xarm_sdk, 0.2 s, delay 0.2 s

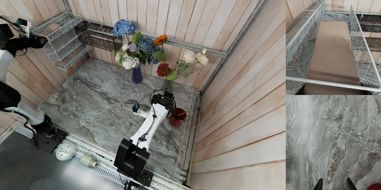R 240 -281 185, -1 34 -94, 100 -1 -2, 29. L 420 511 404, 95 6 -31, 7 -100 1, 64. Camera -42 -363 860, 54 21 -82, 38 -93 1
right.set_servo_cartesian([240.2, -281.4, 185.4, -179.0, -19.8, 89.3])
right.set_gripper_position(267)
left.set_servo_cartesian([420.1, 511.0, 404.2, 178.0, -71.7, 5.8])
left.set_gripper_position(581)

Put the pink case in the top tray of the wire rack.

right.set_servo_cartesian([240.0, -281.2, 185.3, -179.0, -19.8, 89.3])
right.set_gripper_position(275)
left.set_servo_cartesian([426.5, 518.9, 406.1, 181.9, -73.1, 4.4])
left.set_gripper_position(450)
